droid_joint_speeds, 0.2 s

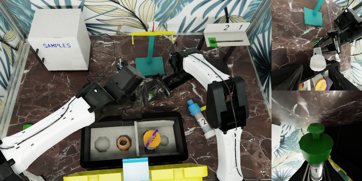R joints 16 133 105 -83 -65 56, 341 -50 109, -39 84 -37, -86 -48 -17, 32. L joints -48 95 83 -43 -4 -52, 304 -11 187, 42 -38 -82, -1 -91 42, 69. Camera -3 -2 843, 45 0 -89, -1 -100 0

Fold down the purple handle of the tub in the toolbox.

[-0.04, -0.08, -0.08, 0.17, 0.03, 0.01, 0.84, -0.17, -0.19, 0.11, -0.31, -0.03, 0.20, 0.26]
